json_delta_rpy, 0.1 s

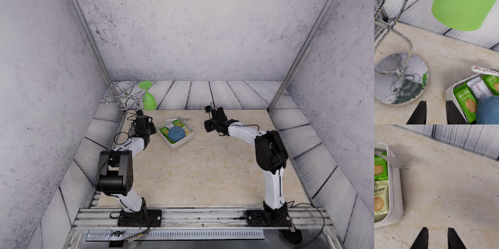R 514 -48 118, 66 29 -69, 41 -91 1, 21. L 466 320 153, 83 10 -54, 24 -95 18, 20. Camera -145 83 882, 65 0 -76, 0 -100 0

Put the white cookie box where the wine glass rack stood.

{"right": {"position": {"x": 2.5, "y": 11.2, "z": -0.5}, "rotation": {"roll": 0.1, "pitch": 0.5, "yaw": 1.6}, "grip": 0.23}, "left": {"position": {"x": 1.6, "y": -8.1, "z": -2.9}, "rotation": {"roll": -0.3, "pitch": 2.0, "yaw": 2.1}}}
